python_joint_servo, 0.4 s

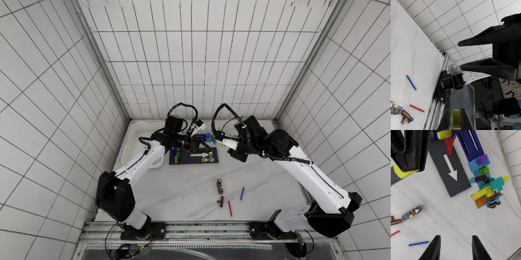R joints 40 82 98 -72 5 -31, 264 -95 319, 48 30 -82, 85 -39 36, 32. L joints -25 90 77 -28 69 -23, 263 1 309, -19 -95 -24, -51 -11 85, 6. Camera -120 61 893, 65 0 -76, 0 -100 0
right.servo_j([0.704, 1.423, 1.709, -1.254, 0.087, -0.536])
right.gripper.move(0.032)
left.servo_j([-0.444, 1.566, 1.343, -0.487, 1.209, -0.395])
left.gripper.move(0.006)

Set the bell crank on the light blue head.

right.servo_j([0.787, 1.421, 1.806, -1.371, 0.034, -0.824])
right.gripper.move(0.037)
left.servo_j([-0.453, 1.571, 1.355, -0.542, 1.221, -0.394])
left.gripper.move(0.000)
